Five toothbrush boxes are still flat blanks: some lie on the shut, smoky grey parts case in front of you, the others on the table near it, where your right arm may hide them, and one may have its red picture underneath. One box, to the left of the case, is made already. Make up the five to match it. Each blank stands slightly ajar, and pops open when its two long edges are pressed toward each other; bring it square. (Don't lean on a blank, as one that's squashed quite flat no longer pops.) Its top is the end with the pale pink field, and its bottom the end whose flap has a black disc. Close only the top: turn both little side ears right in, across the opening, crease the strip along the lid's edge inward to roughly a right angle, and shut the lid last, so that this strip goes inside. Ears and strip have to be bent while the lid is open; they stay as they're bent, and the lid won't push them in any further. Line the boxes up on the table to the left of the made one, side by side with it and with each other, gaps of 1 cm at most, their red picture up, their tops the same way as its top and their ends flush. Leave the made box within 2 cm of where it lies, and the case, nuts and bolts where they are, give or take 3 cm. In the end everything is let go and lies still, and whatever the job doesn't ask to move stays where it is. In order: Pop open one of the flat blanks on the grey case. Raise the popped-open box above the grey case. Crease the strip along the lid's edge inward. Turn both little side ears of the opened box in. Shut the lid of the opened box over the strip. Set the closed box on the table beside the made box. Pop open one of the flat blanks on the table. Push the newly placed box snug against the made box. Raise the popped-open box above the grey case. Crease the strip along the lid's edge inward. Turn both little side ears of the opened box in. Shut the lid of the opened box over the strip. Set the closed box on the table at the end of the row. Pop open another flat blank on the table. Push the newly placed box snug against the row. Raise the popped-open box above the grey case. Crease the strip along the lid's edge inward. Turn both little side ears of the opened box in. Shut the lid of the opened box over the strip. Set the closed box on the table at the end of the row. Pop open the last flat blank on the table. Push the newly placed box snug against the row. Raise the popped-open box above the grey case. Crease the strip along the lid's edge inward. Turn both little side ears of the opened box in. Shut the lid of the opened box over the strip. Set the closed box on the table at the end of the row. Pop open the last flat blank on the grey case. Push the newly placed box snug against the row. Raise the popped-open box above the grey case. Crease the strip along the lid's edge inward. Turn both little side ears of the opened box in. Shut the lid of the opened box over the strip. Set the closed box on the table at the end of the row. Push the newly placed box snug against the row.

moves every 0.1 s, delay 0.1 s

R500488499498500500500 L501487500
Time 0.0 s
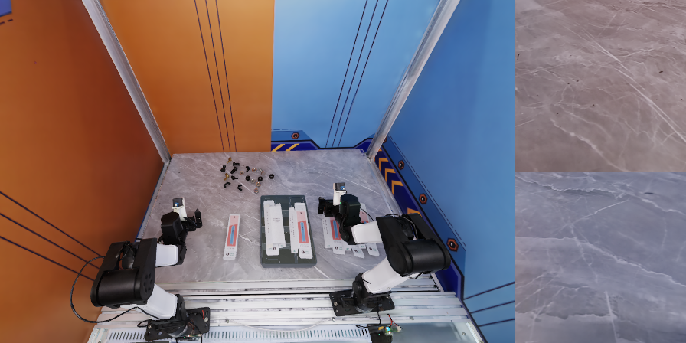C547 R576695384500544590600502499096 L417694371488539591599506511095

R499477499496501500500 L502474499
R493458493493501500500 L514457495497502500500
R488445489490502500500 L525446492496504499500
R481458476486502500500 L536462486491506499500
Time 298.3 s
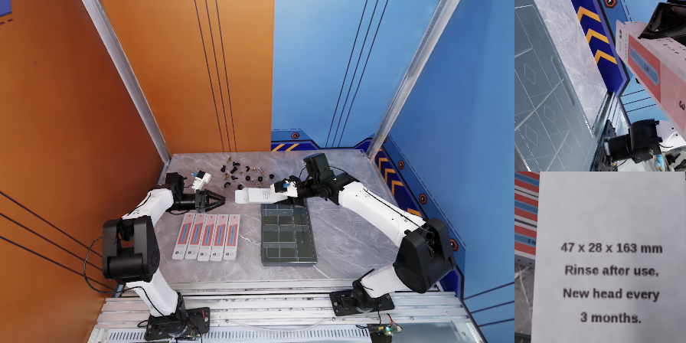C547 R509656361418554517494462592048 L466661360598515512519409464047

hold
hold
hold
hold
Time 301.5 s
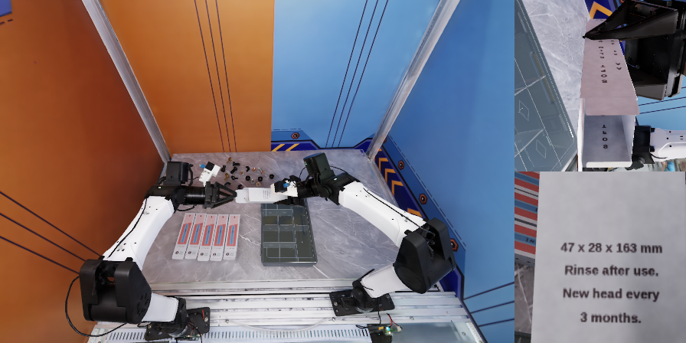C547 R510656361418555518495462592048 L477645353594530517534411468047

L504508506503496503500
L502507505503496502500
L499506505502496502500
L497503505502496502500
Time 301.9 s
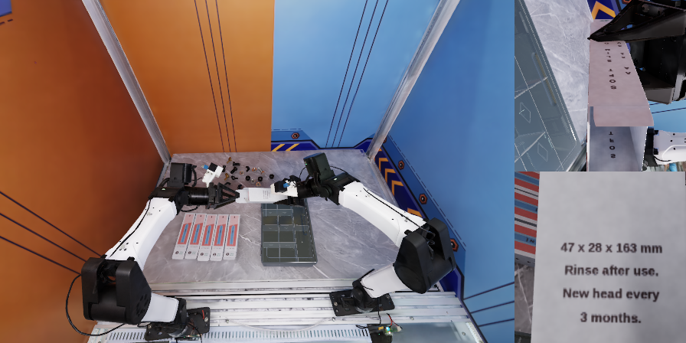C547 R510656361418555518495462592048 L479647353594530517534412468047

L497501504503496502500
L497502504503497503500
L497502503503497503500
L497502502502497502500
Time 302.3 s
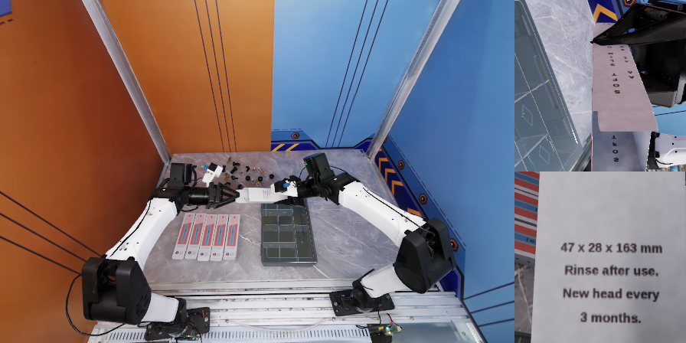C547 R510656361418555518495462592048 L479647354593531518535412468047

L498501501502498501500
hold
L500498500
L500498500
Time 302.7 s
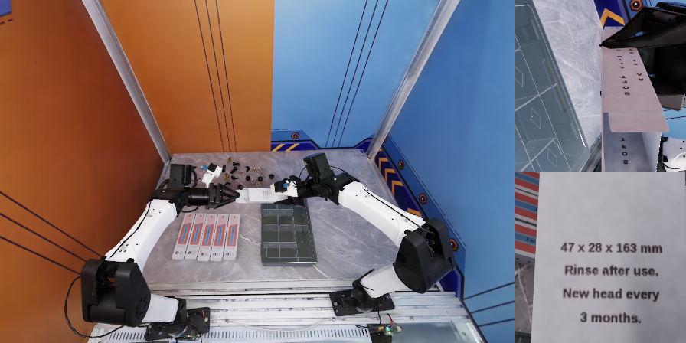C547 R510656361418555518495462592048 L478648354593532520537413468047

hold
hold
hold
L501500499500500500460
L501500499500500500460
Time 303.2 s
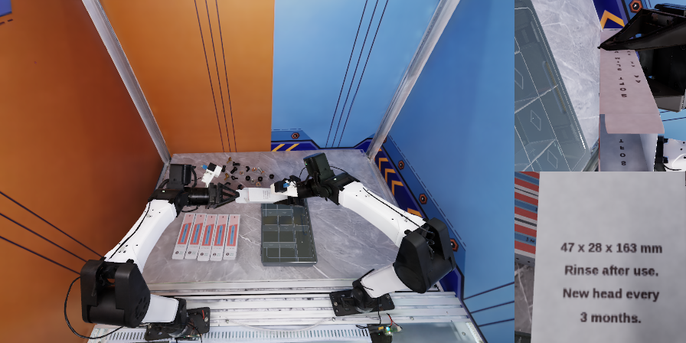C547 R510656361418555518495462592048 L478648354593532520537413467037

L501500499500500500472
hold
hold
hold
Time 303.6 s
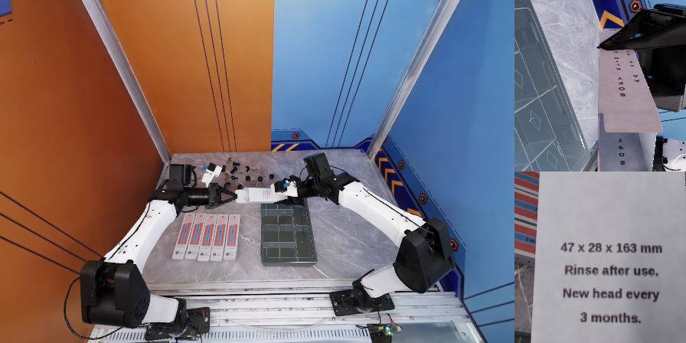C547 R510656361418555518495462592048 L478647354593532521537413467001

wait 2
R501496498501502496490 L500503501499498505500
R502492497501503491490 L499506503499496511500
R504487495502506486490 L500510505498493517500
R505482495503508484490 L500509506499492520500
R503486495502506487490 L500509504499493517500
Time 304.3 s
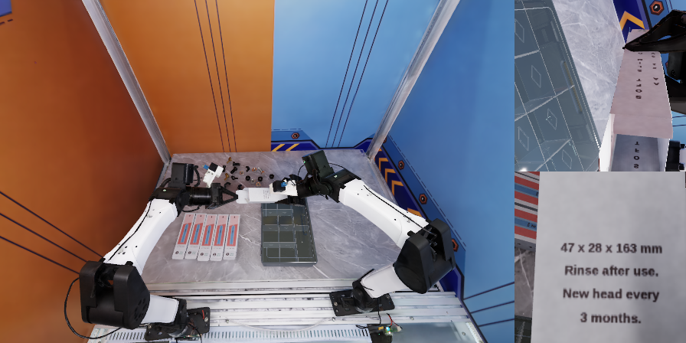C547 R511655361425562521494462592048 L479649355588540524546417470001

R502486494502506489490 L501510503498493516500
R500486493501505491490 L502509503498494514500
R499486494501505491490 L503507503498494514500
R498488496501504493490 L503504503498496511500
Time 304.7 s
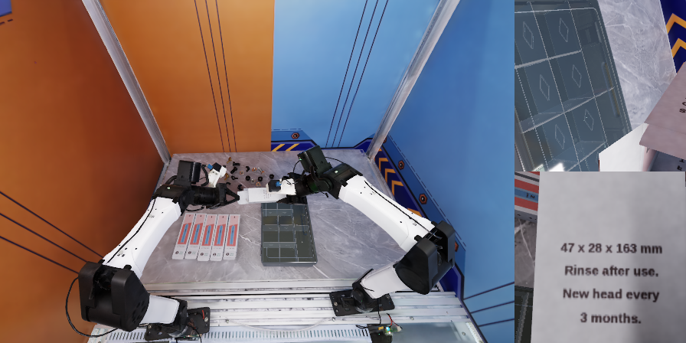C547 R512652359435571526494462592048 L479652356579554530561425473001

R498490496501504492490 L503504503498496511500
R499492497501505492490 L505505503497496511500
R500493497501505491490 L506506503497496511500
R500495498500504494490 L505505503497498507500
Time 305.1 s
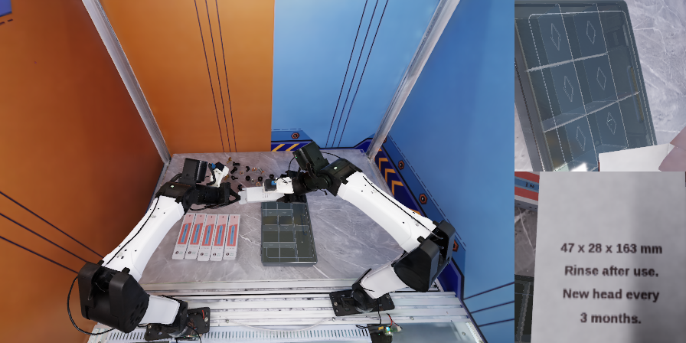C547 R512648358442576528494461592048 L480653357570563534571433477001

R500498499500503496490 L503504502497499504500
R500500500500502498490 L502503502498500502500
L502502502
L502501502
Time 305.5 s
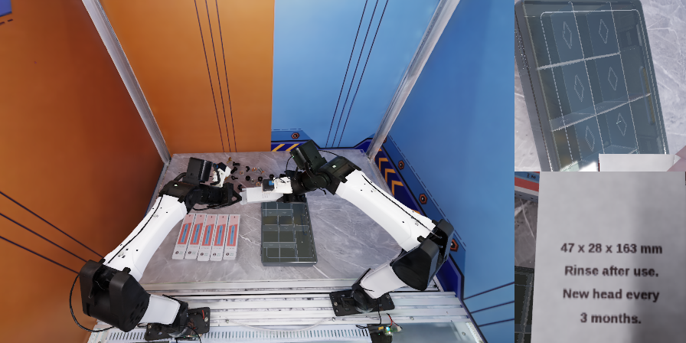C547 R512648358445578529493462592048 L481654357567566534574436479001

L502501502
R499498500 L501500502
R499498500
R498498500
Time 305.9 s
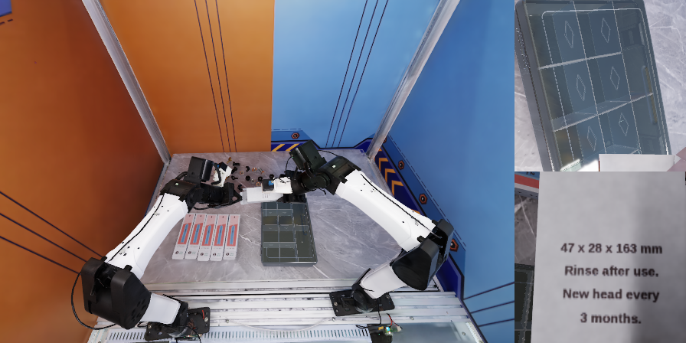C547 R512648358446579529494462592048 L481655357566567534574437479001

R498498500
R499498500
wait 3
R499500501 L491490495499500499540
L481480489499501499540
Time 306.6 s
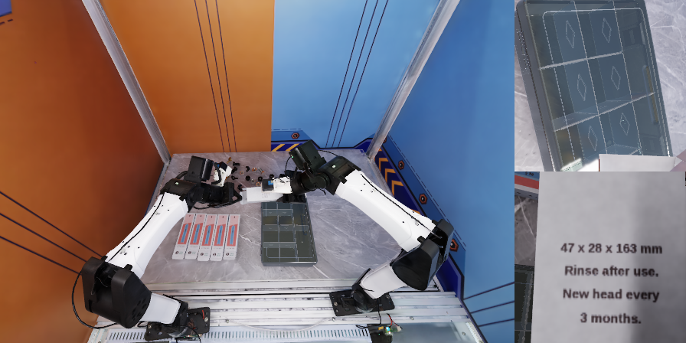C547 R512647358446579530495462592048 L481654357566567533574437479007

R499500501500499501490 L482480488500501499540
R499506503500497507490 L480479487502503496540
R499512505499494513490 L482479483502505492534
R498518505498491519490 L486478485503507488515
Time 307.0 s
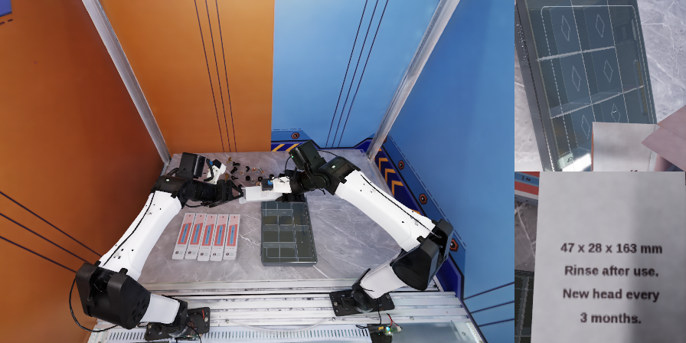C547 R511648358444577529495461592048 L476649355569565532572434481071

R497514505498490523490 L492478486504509485500
R490506504500488526490 L499479486505510484500
R486502502502486528490 L502481486505511483500
R488495500503488522490 L501487488522520495500
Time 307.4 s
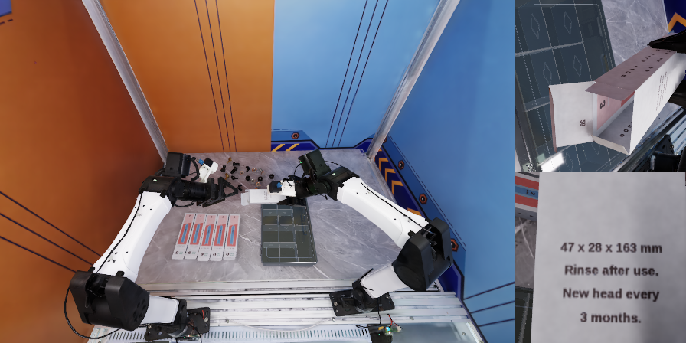C547 R512658361430568523496465594048 L473643353579555528561424477079

R491491497503491515490 L501493491541528505500
R493487496503494510490 L500496493557534514500
R496492495501496506490 L499499495565537518500
R499497495500497504490 L498499496569538520500
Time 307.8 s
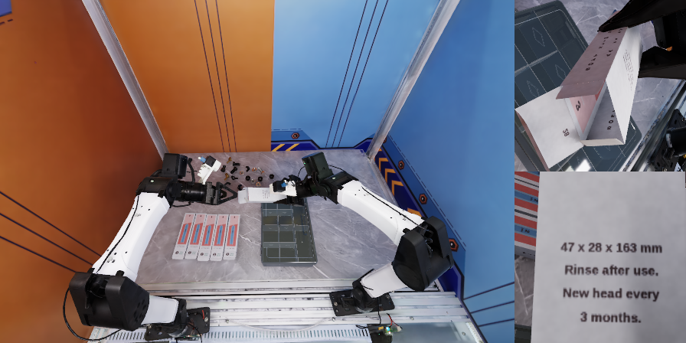C547 R510657362420557520495461592048 L474641352585548524552438440079

R501499494499498503490 L497499497571539521500
R502500495 L497499497572539522500
R502499497 L497500497573539522500
R501497499 L505505500554528516500
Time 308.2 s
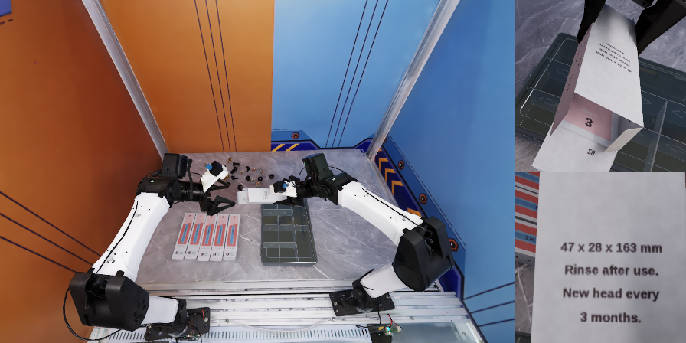C547 R509657361418555518494462592048 L474641352585548523527498404079

R501498499 L512509502535518510500
L515511503519509505500
L515510504511504503500
L512509506507501503500
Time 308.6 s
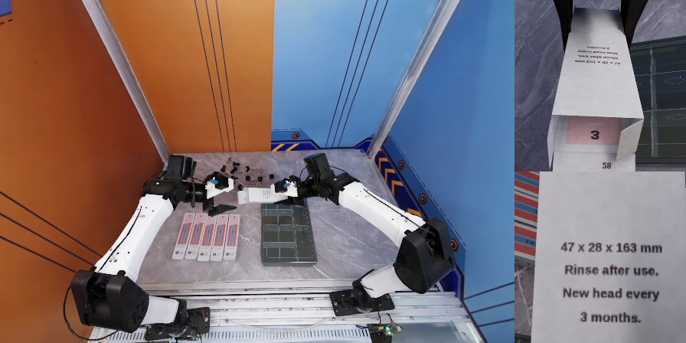C547 R509656361418554518494461592048 L478642353586547522507532406079

L510508506505499502500
L508509505503498502500
L505511505501498502500
L505511504
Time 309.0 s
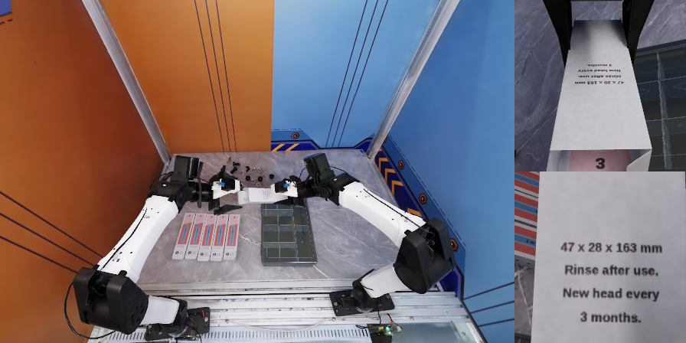C547 R509656361418554518494461592048 L482643354586546523504537407079

L505511504
L506512504
L504513504
L501513504499497501500
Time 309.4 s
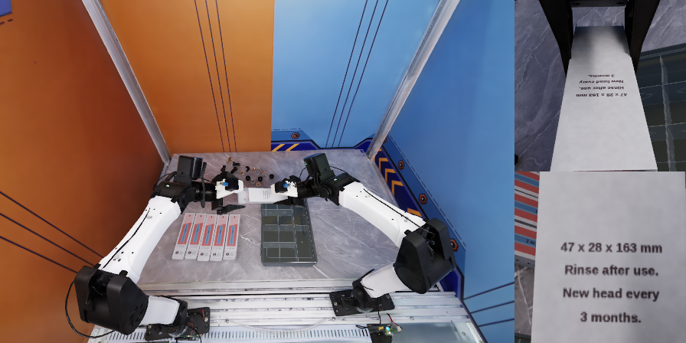C547 R509656361418554518494461592048 L485643354586546523504538408079

L499512503499497501500
L498511502
L498508502
L498508501
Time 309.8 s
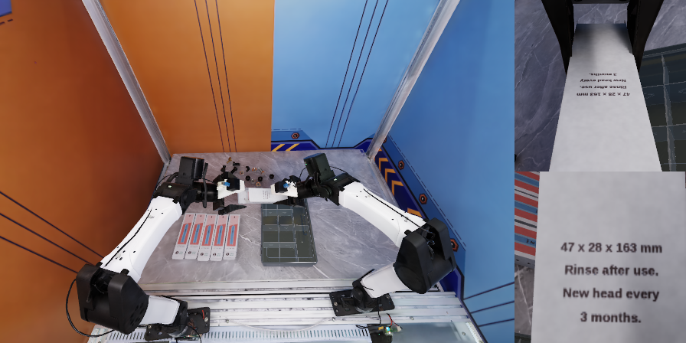C547 R509656361418554518494461592048 L485644355586546524505538408079

L499507501
L499504500
hold
hold
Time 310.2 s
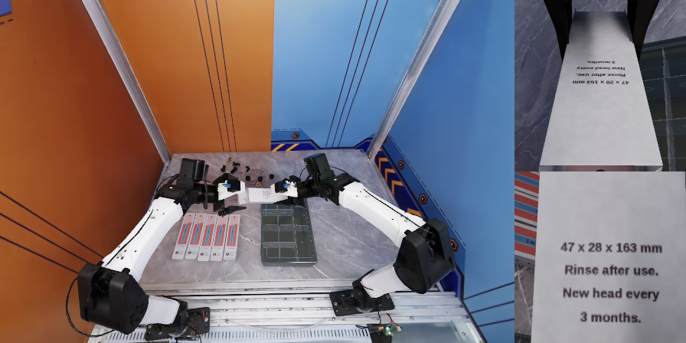C547 R509656361418554518494461592048 L485646356585547524506537407079

hold
L500498499
L500498498
L500498499
L500498499
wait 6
L502499500500501500460
L503499501500501500460
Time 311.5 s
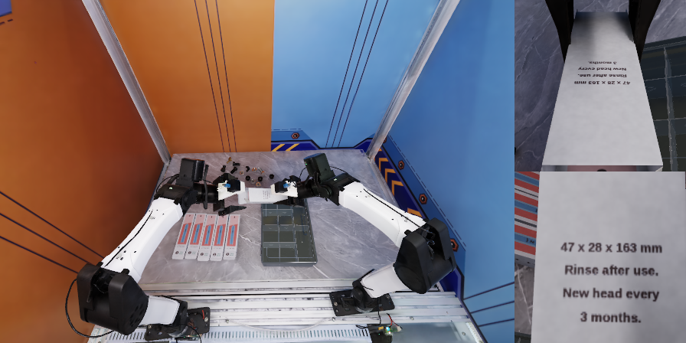C547 R510656361418554518494461592048 L485646356585547525506538408070

L503499501500501500465
L503499500499501500486
R499498502 L504500500499501500492
R499498502 L505500501
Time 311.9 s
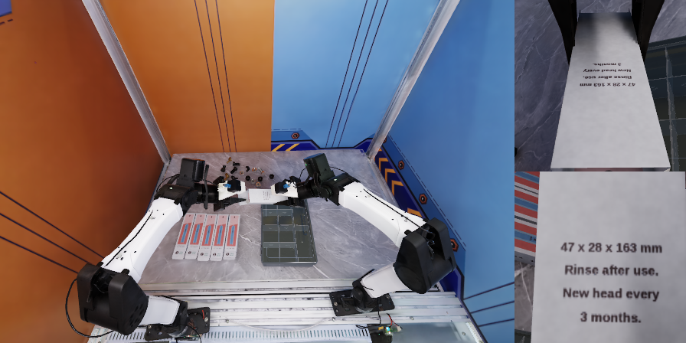C547 R510657361418555517494462592048 L485646356585547525506538408027

R499498502 L508501502
R499498502 L510502504
R499498502 L512503505
R498498501 L512504507
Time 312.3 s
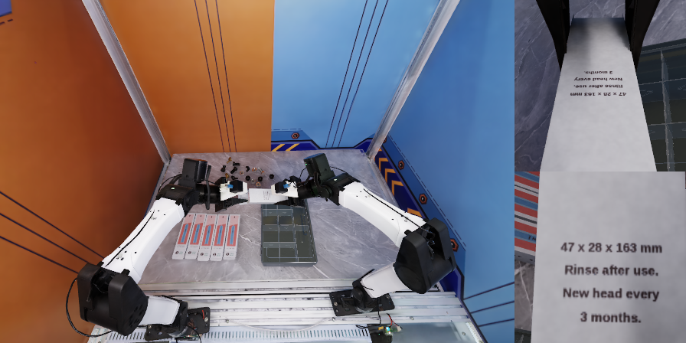C547 R510657361418555518494462592048 L487646355585548524505538407027

R498498501 L509504507
R498498500 L506503506
R498498500 L497500503
R498498500 L489497501
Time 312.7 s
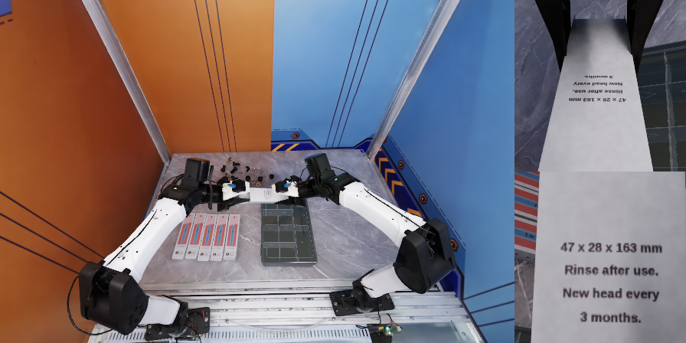C547 R511657361419555518495462592048 L488646355584548525506538408027

R498498500 L483495499
R498498500 L481494496
R499500498 L482492496
R499501497 L488491495
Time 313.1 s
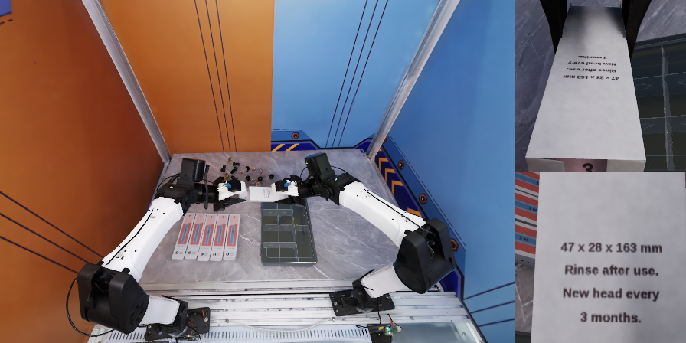C547 R510656362418554519496461592048 L484646355584549524506536407027

R500501498 L490490496502502498500
R500501498 L491490496502503497500
R501501498 L490490497502502496500
L489490498502503495500
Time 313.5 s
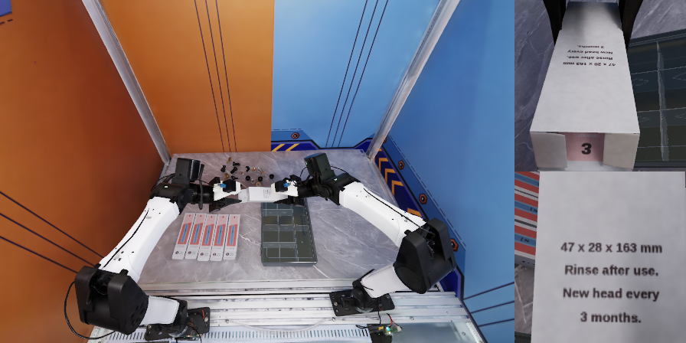C547 R510656362418554519496461592048 L481646354584548524506535407027

L490490497503503495500
L491492497502503496500
L494493497502503497500
L497494497502502497500
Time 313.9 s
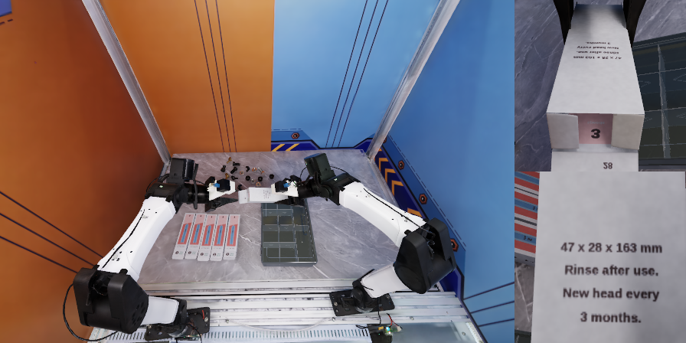C547 R510656361418555519495462592048 L478644354586545523506536407027

L498494498502502498500
L498495499
L498496500
L497496500
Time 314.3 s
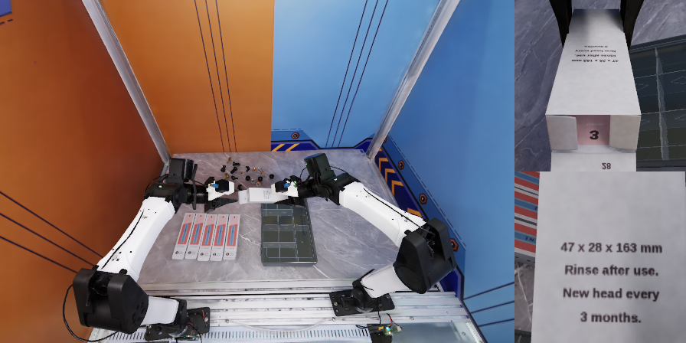C547 R510656361418555518495462592048 L478644354587544522505537407027

L498496500
L499497500
L500497500
hold
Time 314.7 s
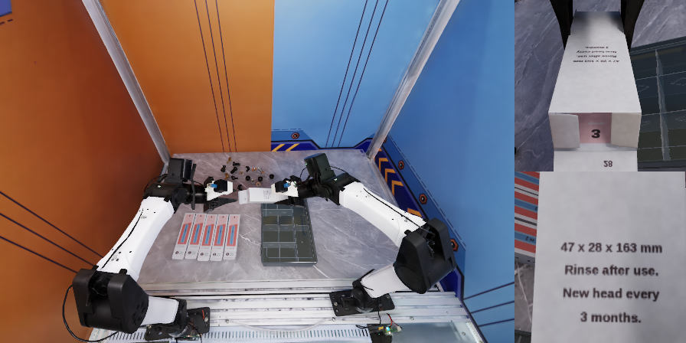C547 R510656361418554518495462592048 L478643354588543522505537407027

hold
hold
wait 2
L492505503500501496500
L485510505500503493500
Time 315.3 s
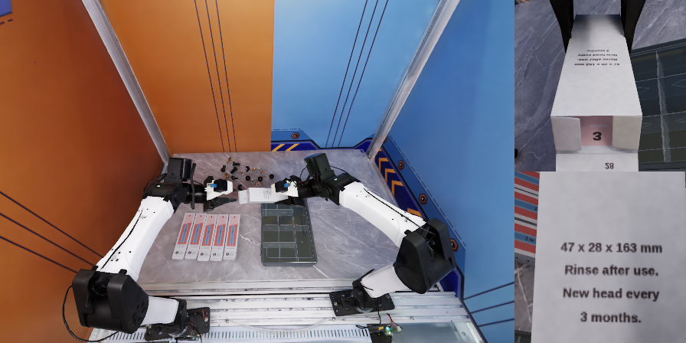C547 R510656361418554518495462592048 L478643354588543522505538408027

L484520508500504491500
L489534509499506490500
L502541510498507490500
L510539512500507490500
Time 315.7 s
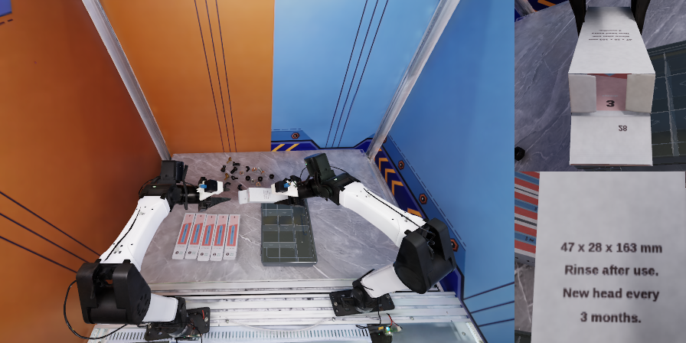C547 R510656361418554518495462592048 L472647356591535521507537408027

L522529513502506491500
L530522512502505491500
L531512508501503494500
L527505506500502496500
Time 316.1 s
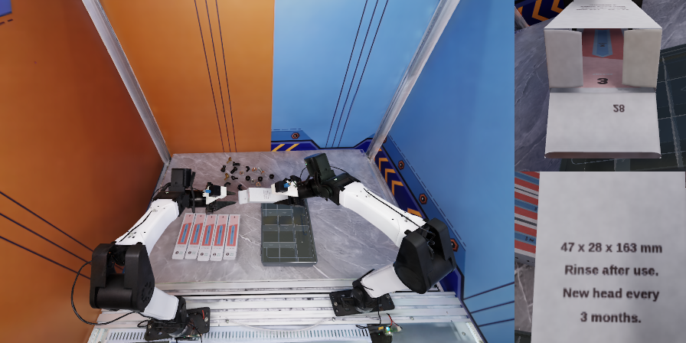C547 R510656361418554518495462592048 L477655359595528516505538408027

L516494502
L509490498499498501500
R499502499 L508485492498498503500
R499502499 L508478489499498505500
